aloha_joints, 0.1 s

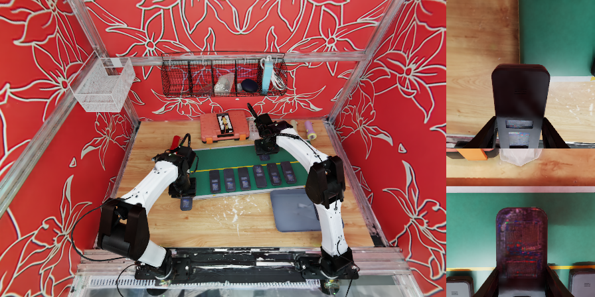R joints 26 129 117 -61 8 19, 470 -113 95, 32 1 -95, 9 -100 2, 47. L joints -16 89 65 -67 0 -19, 250 231 95, -2 0 -100, 7 -100 0, 47. Camera -99 63 864, 61 2 -79, 0 -100 -2
[-0.280, 1.551, 1.143, -1.175, -0.008, -0.337, 0.50, 0.448, 2.252, 2.035, -1.062, 0.139, 0.324, 0.51]

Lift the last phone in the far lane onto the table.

[-0.313, 1.719, 1.317, -1.177, -0.007, -0.390, 0.03, 0.479, 2.111, 1.835, -0.964, 0.060, 0.140, 0.04]
